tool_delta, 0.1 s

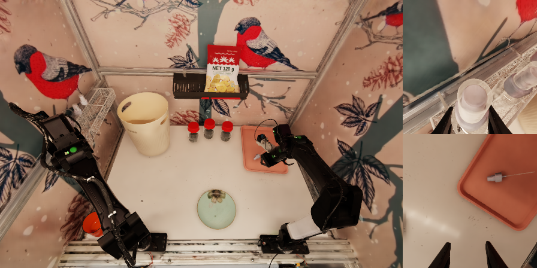R 337 738 476, -12 95 28, 87 -3 49, 40. L -481 506 399, -71 47 53, 60 0 80, 36. Camera 916, 2 75 66, 100 -3 0

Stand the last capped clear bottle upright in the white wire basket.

R500500500500500500501 L501492495503511499478
